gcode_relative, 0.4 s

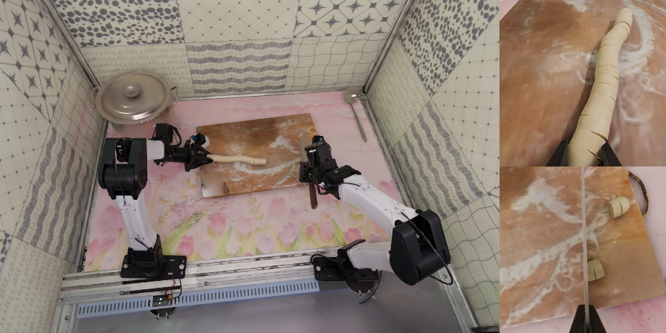R 305 -199 105, 61 3 -79, -1 -100 -5, 3. L 390 161 34, 22 -85 -48, -97 -26 0, 26. Camera -185 20 944, 51 -1 -86, 1 -100 2

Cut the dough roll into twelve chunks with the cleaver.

T1 G91 G1 X1.8 Y-24.3 Z-0.9 A0.0 B0.6 C6.4 S0.0
T2 G91 G1 X0.0 Y0.0 Z0.0 A0.0 B0.0 C0.0 S25.4
